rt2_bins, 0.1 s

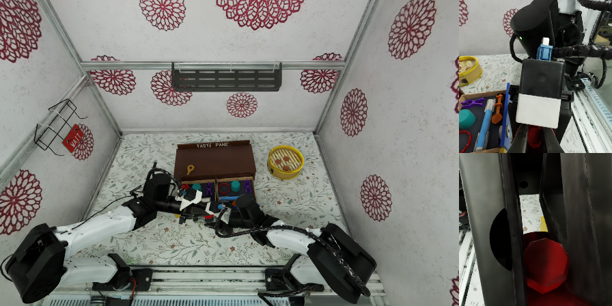R 181 -4 129, 20 90 -38, 98 -20 4, 44. L 179 -3 201, -6 -96 -28, -100 7 -2, 14. Camera -139 -87 894, 64 1 -77, 0 -100 -1

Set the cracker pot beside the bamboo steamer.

0 128 128 129 128 128 125 168 128 128 128 128 128 130 255
